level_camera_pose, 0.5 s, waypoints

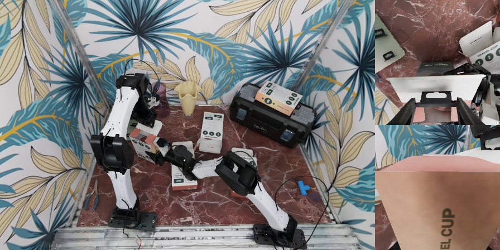R -180 774 458, -89 3 46, 46 1 89, 56. L -188 657 517, 6 100 6, 89 -2 -46, 51. Camera 883, 0 79 61, 100 0 0
R455693364411503546546501589056 L453664379506600506589498454051

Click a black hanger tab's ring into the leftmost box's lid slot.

R455693364411503546546501589054 L453666380506600505589497454044
